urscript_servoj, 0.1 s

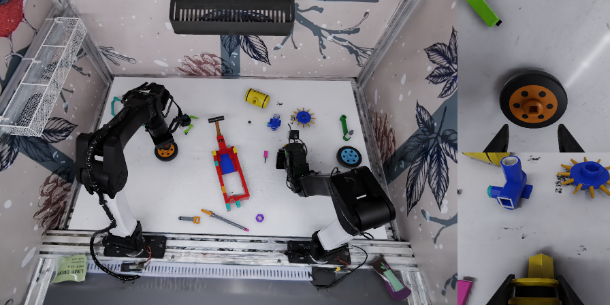R joints 20 94 26 29 15 12, 363 -219 25, 80 2 -60, 1 -100 -2, 41. L joints -9 111 88 -66 1 50, 358 242 75, 1 0 -100, -86 -52 -1, 46. Camera -100 -22 908, 45 3 -89, 4 -100 -1
servoj([0.3422, 1.6436, 0.4556, 0.5072, 0.2593, 0.2115]) # right
rq_move(143) # right
servoj([-0.1648, 1.9369, 1.5368, -1.1581, 0.0212, 0.8651]) # left
rq_move(129) # left

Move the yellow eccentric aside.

servoj([0.3242, 1.7157, 0.4350, 0.7277, 0.2827, 0.1567]) # right
rq_move(255) # right
rq_move(128) # left
